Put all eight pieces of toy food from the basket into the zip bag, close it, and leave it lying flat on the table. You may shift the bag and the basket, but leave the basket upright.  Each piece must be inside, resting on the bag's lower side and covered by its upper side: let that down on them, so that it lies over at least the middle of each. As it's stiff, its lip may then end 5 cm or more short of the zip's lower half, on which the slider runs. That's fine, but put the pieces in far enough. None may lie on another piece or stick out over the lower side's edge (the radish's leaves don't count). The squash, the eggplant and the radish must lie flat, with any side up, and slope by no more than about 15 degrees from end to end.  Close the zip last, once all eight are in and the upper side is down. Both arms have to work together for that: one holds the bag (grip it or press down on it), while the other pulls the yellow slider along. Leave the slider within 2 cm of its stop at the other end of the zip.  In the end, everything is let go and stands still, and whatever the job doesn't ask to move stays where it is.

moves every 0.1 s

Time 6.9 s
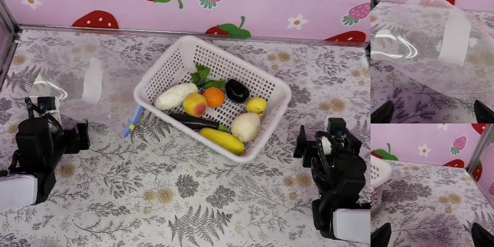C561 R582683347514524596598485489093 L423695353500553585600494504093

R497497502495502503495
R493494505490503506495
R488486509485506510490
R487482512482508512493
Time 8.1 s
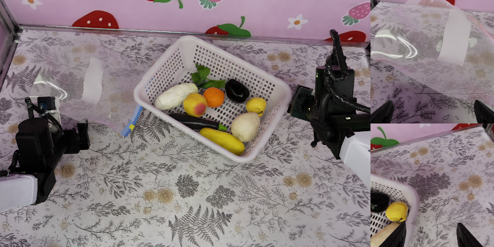C561 R570668360513572569596509472057 L423695353500553585600494504093

R484510494469514512494
R484512492470513511500
R487512488476510508500
R488512486479509506500
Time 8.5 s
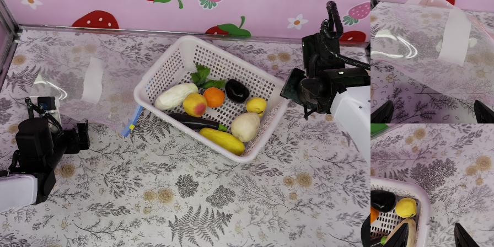C561 R566670363512586550591511460053 L423695353500553585600494504093

R490509486481509505500
R489506492484508505500
R490506493485507505500
R492506490487506504500
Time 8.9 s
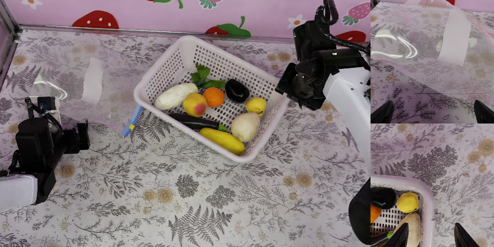C561 R564671364511592538587510452053 L423695353500553585600494504093

R492505491487505503500
R491504492487505503500
R491503494488505503500
R493504491490504502500
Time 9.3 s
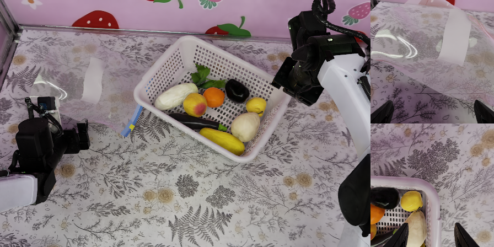C561 R562671365509595531585509448053 L423695353500553585600494504093

R496505488492503501500
R497503488494501501500
R497502491495501501500
R497502492496501501500
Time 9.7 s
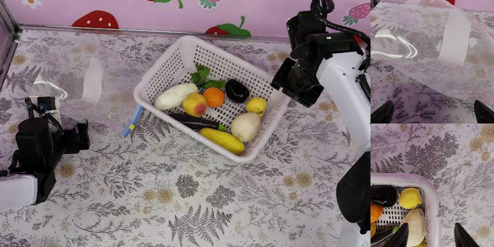C561 R561672364509596528584508446053 L423695353500553585600494504093

R497501493496501500500
R498501495497500500500
R498501497
R500502498
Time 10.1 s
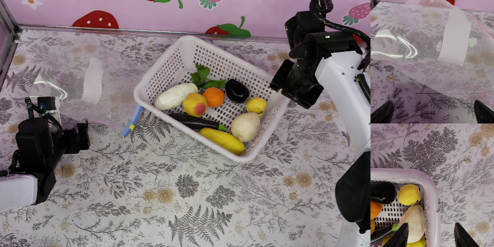C561 R561672362509596525584507446053 L423695353500553585600494504093

hold
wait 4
R501512503
R501525506
R502538508
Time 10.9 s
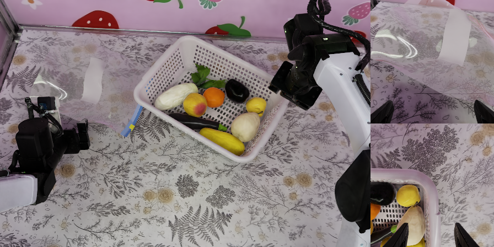C561 R561675363509597525584506446053 L423695353500553585600494504093

R502546509
R502534510
R501518509
R501505508503499500495
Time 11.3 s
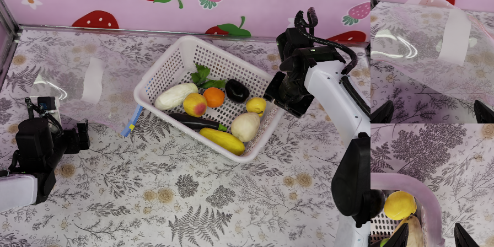C561 R560685364509597523584505446052 L423695353500553585600494504093

R502501504503499500495
R503502502501500500494
R503502501501500500494
R503501499500500500494
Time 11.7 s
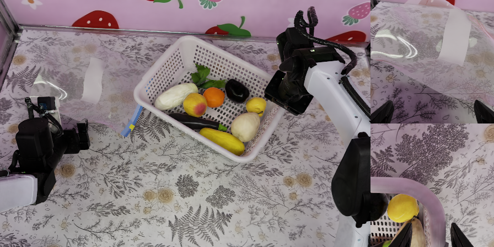C561 R560685365509597525584506446044 L423695353500553585600494504093

R503501499500500500494
R503500499500499500494
R502498500500499500494
R501498500501500500494
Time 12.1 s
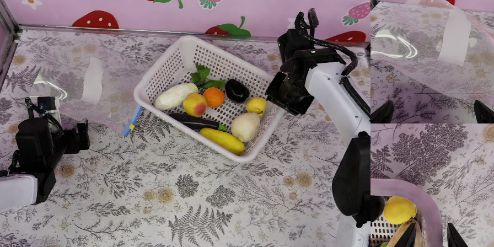C561 R561686365509597524584506446035 L423695353500553585600494504093

R499497500501500500494
R499497500501500500494
R499496500501500500494
R499496500501500500494
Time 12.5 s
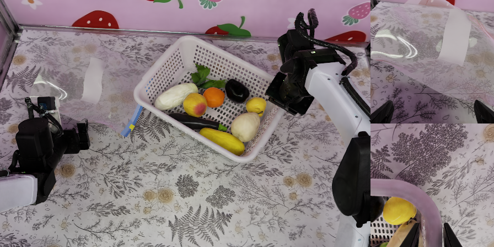C561 R561687365509597524584506446027 L423695353500553585600494504093

R499496500501500500494
R499496500501500500494
R499496500501500500494
R500497500500500500494
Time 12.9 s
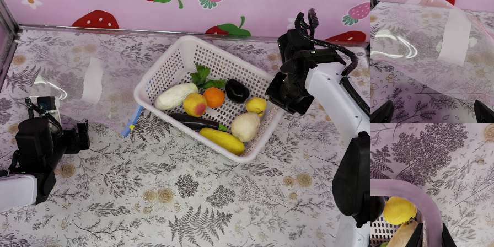C561 R561686365509597524584506446019 L423695353500553585600494504093

R500497500500500500494
R501497500500500500495
R500497500500500500495
R502497499500500500507
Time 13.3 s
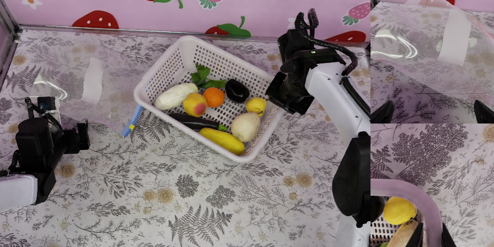C561 R561686365509597524584506446019 L423695353500553585600494504093

R503497499
R508498497
R512498496500501500500
R519499493
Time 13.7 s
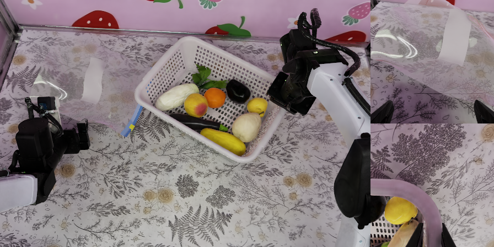C561 R562686364508597524584507445019 L423695353500553585600494504093

R525500492500501499500
R530501492500501499500 L514497503499501504495
R533502492500502498500 L528493505498501507495
R537503491 L539490508497502511494
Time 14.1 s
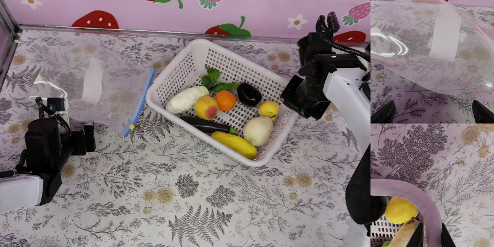C561 R570685361508597524582508444018 L430696353502555584600497499088

R539503490500502498500 L538484512498499513494
R543503488500502498500 L531481513498497514494
R545503488500502498500 L529484511497495515494
R546504487500502498500 L528489509496495515494
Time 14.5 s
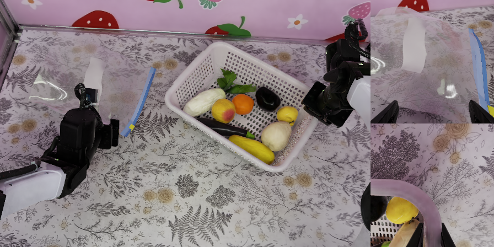C561 R582685356508597524580508440018 L446690356500555584599509494080

R546504487500502498500 L528492508495495516494
R546504487500502498500 L528494507494495517494
R546504487 L528493508494495517494
R545504487500501497500 L529495508494496520494
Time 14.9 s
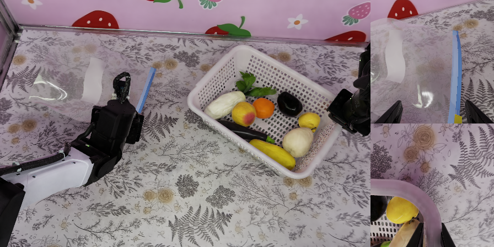C561 R596685351509597524577508437018 L460687359494557582597522491071

R544504487499501498500 L529498508493496523494
R542504488499501498500 L521507507493497527494
R541504488 L514513506492498530494
R538504488499501498500 L502519505492499532494
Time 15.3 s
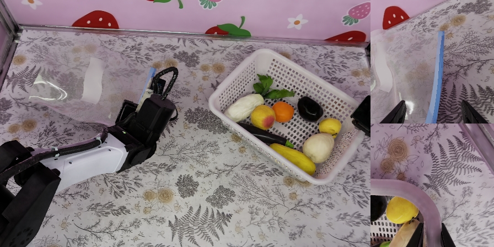C561 R609685347510597524575508435018 L471690362484559579590541488062

R535505489 L497520505492500533494
R524505493 L494511503495499525494
R521505494 L495509503495500525494
R519505495499500498500 L497507504496500524494
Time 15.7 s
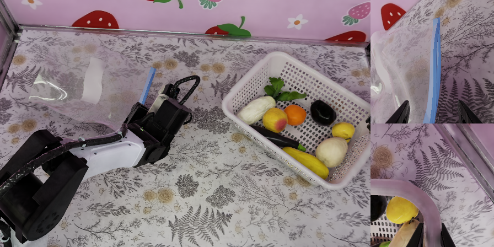C561 R616685344511596524574508434018 L472696363473559576578560482054

R518505496 L499507505497501522494
R517505496 L498509503496501522494
R514505497 L496507502496500520494
R513505498 L497504504497500518494
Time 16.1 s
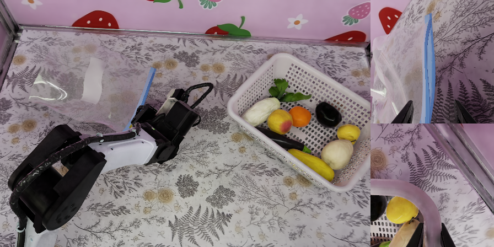C561 R619685343511596524574508433018 L473701364466557575568570478045

R513505499 L498502503498500517494
R512505499 L497502502498500516494
R512505499 L498503502498500516494
R512505499 L498504502498500516494
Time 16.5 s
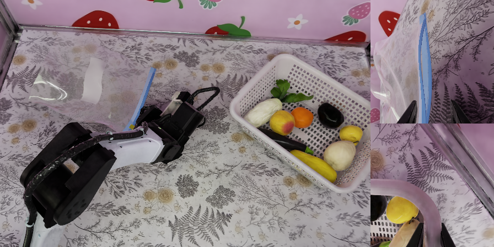C561 R620684342511596524574508433018 L474703365462554575560576475037

R511505500 L497501501499499513494
R510505500 L496499500499499511495
R509505501 L495496499500498508500
R508505501 L495496500500498507500
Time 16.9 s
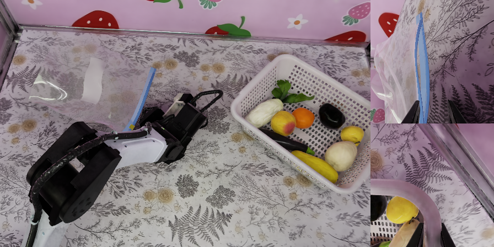C561 R621684342511596524574508433018 L474704366460553575556579473031

R508505501 L495496500500498507500
R508505501 L496496500501498506500
R508505501 L496497499501498505500
R507505502 L497499498500499504500
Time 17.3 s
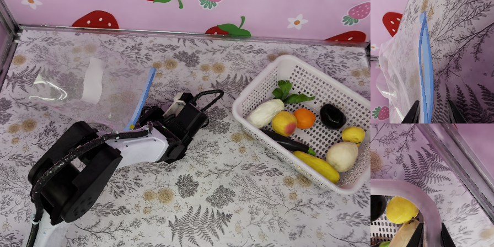C561 R622685341511596524574508434018 L473703366457551574553581475031

R505505502
R504504502
R503503500
R502502500
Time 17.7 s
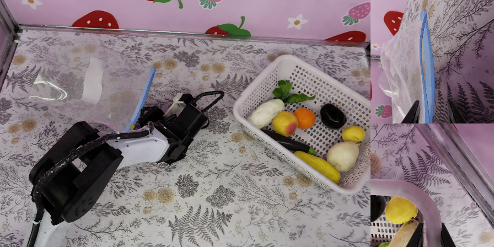C561 R623685342511596524575508434018 L473703366456550574551582475031

R502501499
hold
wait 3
R501500499499502499528 L497500502500497499500
R501500499499502499528 L494500504500493499500
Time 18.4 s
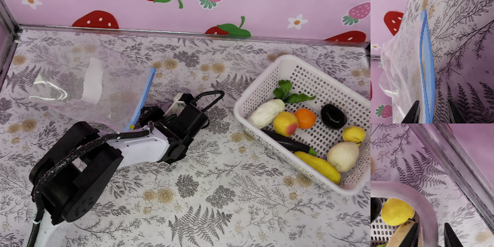C561 R625686341515596522575504433037 L473703366455550574551582475031

R497500501501501502517 L491500505500491499500
R492499503502500504500 L486501503500489500500
R491499503503499505500 L483502501500491501500
R492500503502499505500 L482502501500493501500
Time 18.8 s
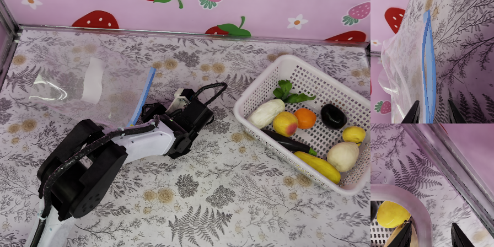C561 R625686341516596521574503433046 L473702367452551571553582478031

R491485500502499504500 L481502503500495501500
R492470497501499503500 L482501505500496500500
R493468495 L485501504500497500500
R484465495502501500505 L487502503
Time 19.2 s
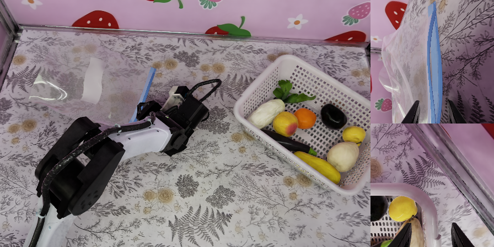C561 R625680342514596523574505433047 L470702369449551570554582480031

R472466494502504500505 L488501503
R466462495503505499500 L488502503
R460468501504507497506 L486502504
R460478503505510496506 L484503504
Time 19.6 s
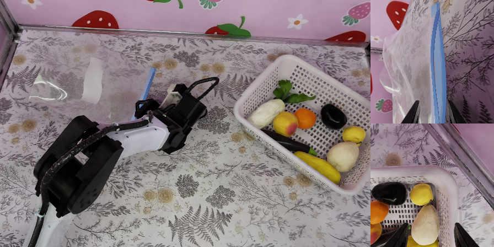C561 R613672344515595526572508431054 L468702370449550570554582480031

R460488504505512495508 L484503505
R460495504505514495505 L484503505
R462499505505515494507 L488502503
R464498507507515494500 L492502501
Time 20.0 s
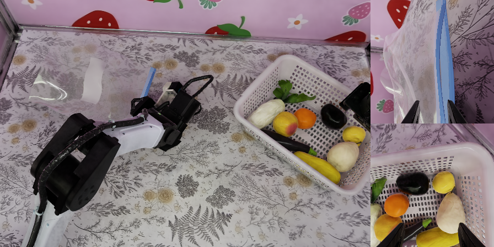C561 R598671348520594527566508425063 L465703372448549570553583481031

R466497507508515493506 L495501499
R467497507508516493500 L495501499
R469498507508515493505 L495502499
R474499507508515494500 L495502499
